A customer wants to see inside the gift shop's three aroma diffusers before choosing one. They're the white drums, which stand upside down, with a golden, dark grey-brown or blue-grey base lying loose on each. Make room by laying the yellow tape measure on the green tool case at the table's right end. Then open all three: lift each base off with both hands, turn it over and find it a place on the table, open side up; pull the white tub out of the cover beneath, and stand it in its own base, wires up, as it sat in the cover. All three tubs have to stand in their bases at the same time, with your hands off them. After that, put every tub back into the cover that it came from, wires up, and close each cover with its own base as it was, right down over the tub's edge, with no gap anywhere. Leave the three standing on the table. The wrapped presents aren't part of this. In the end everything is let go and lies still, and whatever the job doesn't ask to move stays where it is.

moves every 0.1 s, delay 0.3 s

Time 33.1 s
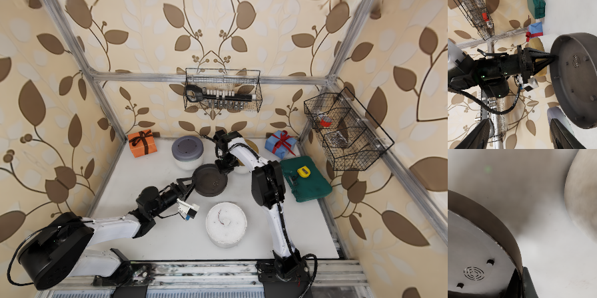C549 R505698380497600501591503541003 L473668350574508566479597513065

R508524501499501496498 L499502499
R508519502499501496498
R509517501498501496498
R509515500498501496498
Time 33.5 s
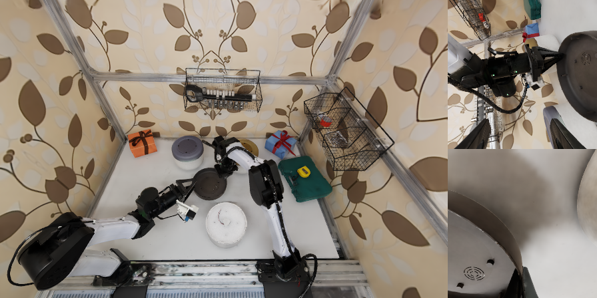C549 R505706380497600502591501541003 L472670350574510566477597511065

R509514500498501496498
R509514500498501496498
R509514500498501495498
R509514499498501495498
R508513499498501496498
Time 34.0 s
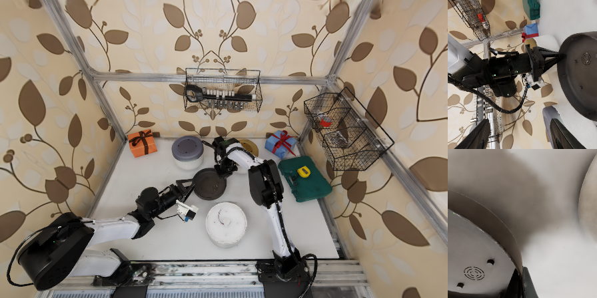C549 R505707381497600503591501541003 L472670350574510566477597511065

R506509499498501497498
R503503500
hold
R501497501
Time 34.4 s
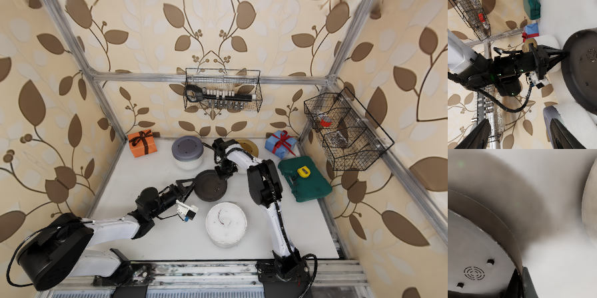C549 R506710380500600501591499541003 L472670350574510566477597511065

R501497502
R500498502
R500497502
R500498502
R500498502
R499498502
R499498501
hold
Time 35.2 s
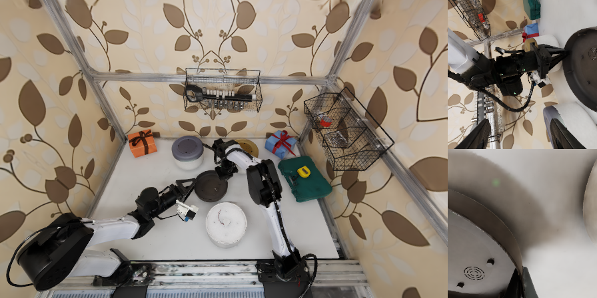C549 R507711380501600501592498540003 L472670350574510566477597511065

hold
R500501498
hold
hold
